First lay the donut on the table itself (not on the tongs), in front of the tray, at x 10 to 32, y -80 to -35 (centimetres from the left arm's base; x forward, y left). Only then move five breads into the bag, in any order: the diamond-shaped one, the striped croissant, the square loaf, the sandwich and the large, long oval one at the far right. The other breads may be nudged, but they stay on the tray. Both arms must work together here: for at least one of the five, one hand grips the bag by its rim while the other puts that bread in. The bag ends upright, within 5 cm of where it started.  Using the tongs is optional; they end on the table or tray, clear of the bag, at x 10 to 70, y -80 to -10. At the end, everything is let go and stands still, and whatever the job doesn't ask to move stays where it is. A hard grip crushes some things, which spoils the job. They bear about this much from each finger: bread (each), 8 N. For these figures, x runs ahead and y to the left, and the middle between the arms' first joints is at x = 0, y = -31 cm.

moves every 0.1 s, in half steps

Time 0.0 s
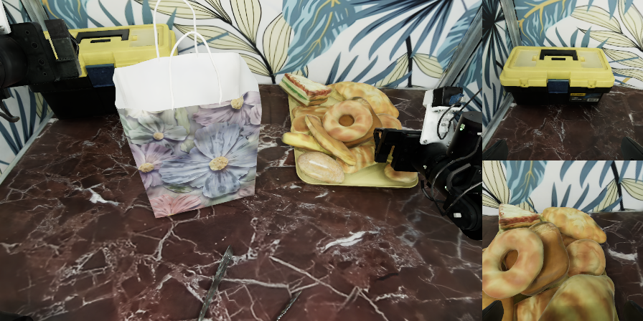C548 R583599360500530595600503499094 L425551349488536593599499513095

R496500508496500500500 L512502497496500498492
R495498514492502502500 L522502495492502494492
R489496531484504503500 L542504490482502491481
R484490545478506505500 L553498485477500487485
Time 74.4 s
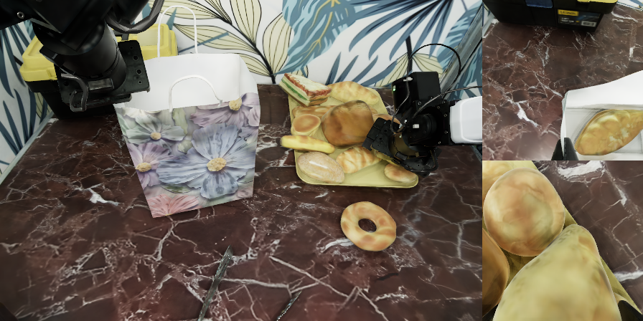C548 R590622363528577557583511445083 L449569343482580558596502527002

R500500500500500500495
R500500500500500500495
R500500500500500500495
R500500500500500500495
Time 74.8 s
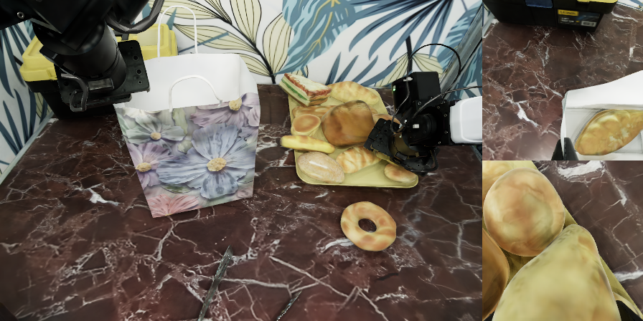C548 R590622363528577557583511445077 L449569343482580558596502527002

R500500500500500500495
R500500500500500500495
R500500500500500500495
R500500500500500500495
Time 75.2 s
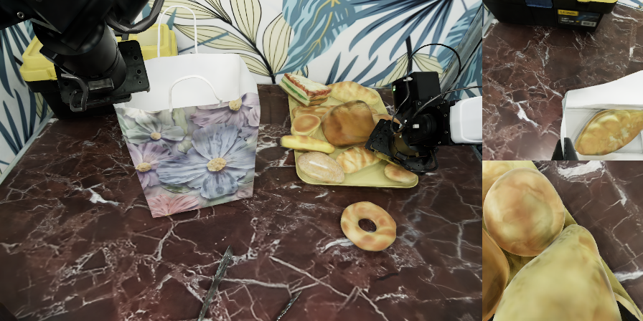C548 R590622363528577557583511445072 L449569343482580558596502527002

R500500500500500500495
R500500500500500500495
R500500500500500500495
R500500500500500500509
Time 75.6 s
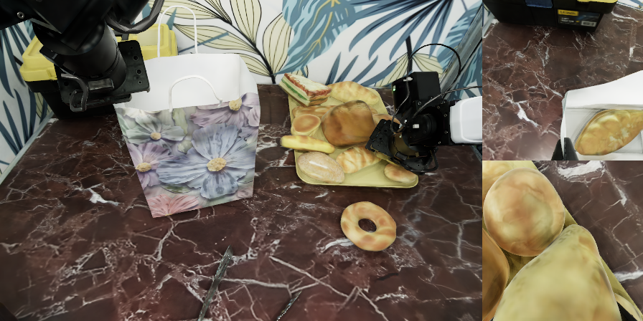C548 R590622363528577557583511445070 L449569343482580558596502527002

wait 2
R500484496504500500500
R498470494508500502500
R497446488516500501500
R497422482522498501500
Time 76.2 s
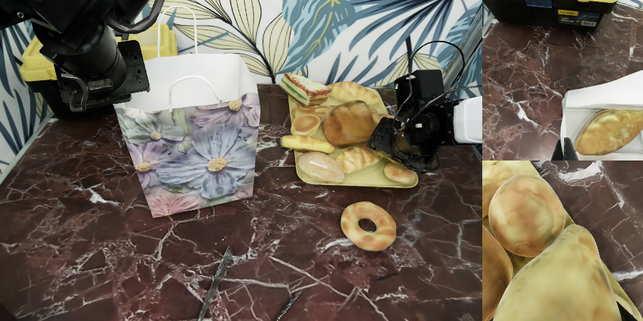C548 R590620363527576558583512445070 L449569343482580558596502527002

R495414478524498501500
R495418482524498501500
R495452486514498501500
R495480488506498500500
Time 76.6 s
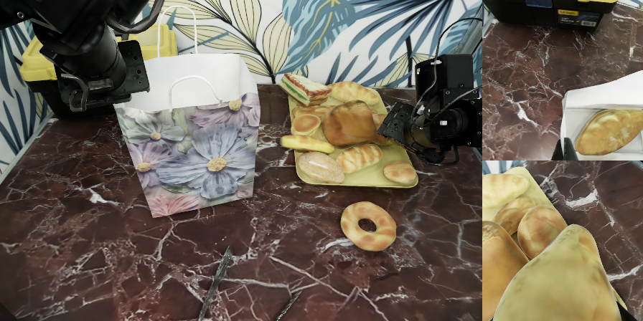C548 R590607362527569568582520447070 L449569343482580558596502527002

R496496492
R496500490
R496500492
R496500492
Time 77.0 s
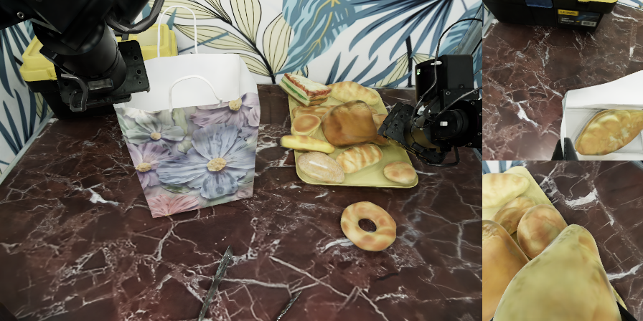C548 R590608361527569567582520447070 L449569343482580558596502527002

R496496494
R496492498
R498490500
R500494500
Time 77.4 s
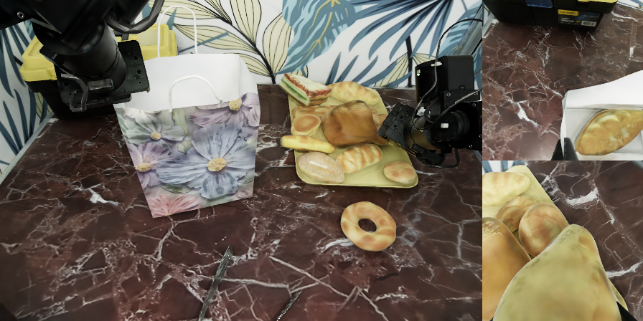C548 R590607361526569568583520448070 L449569343482580558596502527002

hold
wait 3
R494496498502498502500 L500488502
R488492497506498502500 L502476504500502502498
R476486493508494504500 L504456510498510506498
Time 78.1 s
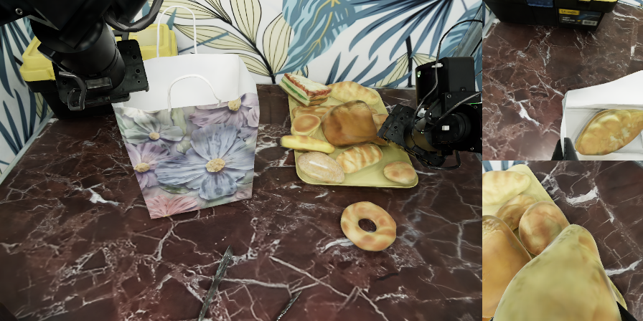C548 R589607360526568568583520448070 L449568342482580557596503527002

R468480492512492505500 L507442518498518510498
R459476490514488509500 L511428530499530516498
R451474488515486511500 L516420537501538520498
R439476485517482513500 L526414547501550526498
